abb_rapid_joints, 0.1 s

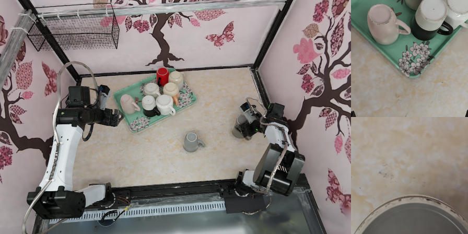R joints -28 77 43 -32 -31 -51, 290 -366 93, 54 28 -79, 47 -88 1, 78. L joints -2 72 76 -61 16 13, 305 244 250, 50 -28 -82, -36 -93 10, 92. Camera -130 -11 956, 49 -2 -87, -7 -100 -2
T_ROB_R: MoveAbsJ [-28.0,77.3,42.9,-32.4,-30.9,-50.6], vmax, fine, tool0;
T_ROB_R: g_MoveTo 78.0;
T_ROB_L: MoveAbsJ [-2.4,72.3,75.8,-61.4,16.2,13.2], vmax, fine, tool0;
T_ROB_L: g_MoveTo 92.5;

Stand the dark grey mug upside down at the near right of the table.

T_ROB_R: MoveAbsJ [-28.8,77.4,40.9,-30.3,-34.9,-52.0], vmax, fine, tool0;
T_ROB_R: g_MoveTo 37.2;
T_ROB_L: MoveAbsJ [-2.4,72.3,75.9,-61.4,16.2,13.2], vmax, fine, tool0;
T_ROB_L: g_MoveTo 92.8;
